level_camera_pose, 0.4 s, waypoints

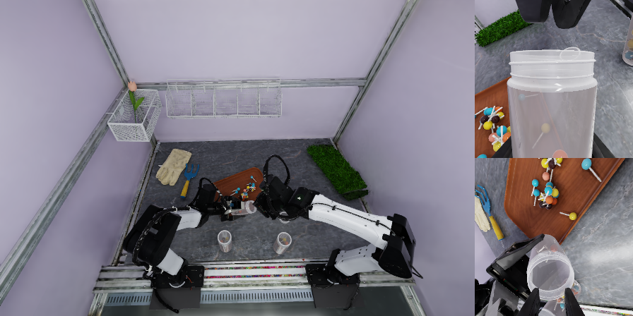R 78 734 354, -46 82 34, 68 57 -47, 24. L 20 812 376, 90 40 17, 5 31 -95, 55. Camera 894, 0 77 64, 100 0 0
R520683339454582534568557453024 L505703344590540517505531405055

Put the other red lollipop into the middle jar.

R519684345455587519589544506024 L505703344590540518506531405040
